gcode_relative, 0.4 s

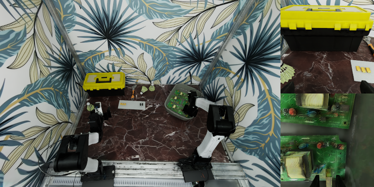R 348 -373 28, 13 -10 -99, -59 -81 0, 24. L 393 299 133, 97 -2 -26, -2 -100 3, 91. Camera -93 67 887, 63 -6 -78, -9 -100 1

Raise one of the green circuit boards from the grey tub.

T1 G91 G1 X-0.8 Y-1.0 Z-1.0 A-0.5 B0.2 C0.4 S20.2
